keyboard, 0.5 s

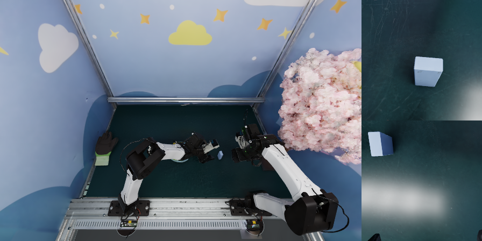R 327 725 348, -2 98 20, 99 -1 14, 77. L 189 803 406, 78 60 16, 22 -2 -98, 56. Camera 869, 1 77 64, 100 -1 0

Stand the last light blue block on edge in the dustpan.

L> d1 x1
